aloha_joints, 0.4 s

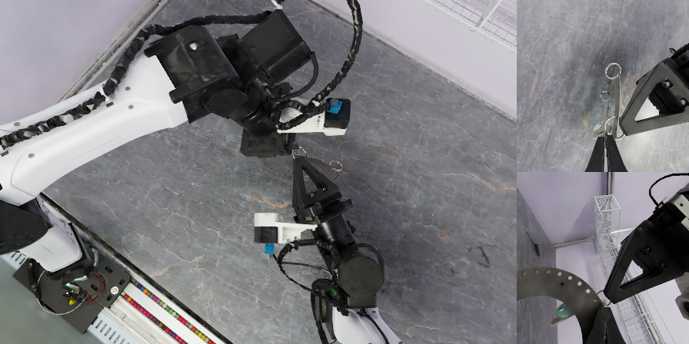R joints 38 119 46 88 -21 -75, 352 55 184, 48 85 23, 2 -27 96, 2. L joints -24 103 101 -63 18 33, 367 87 208, 22 -44 -87, -88 -48 2, 2. Camera 169 7 769, 22 16 -96, 58 -81 0
[-0.422, 1.793, 1.756, -1.106, 0.316, 0.577, 0.02, 0.669, 2.077, 0.796, 1.527, -0.370, -1.317, 0.02]

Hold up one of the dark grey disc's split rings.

[-0.399, 1.519, 1.327, -0.648, 0.363, 0.419, 0.00, 0.675, 2.082, 0.783, 1.500, -0.376, -1.311, 0.00]
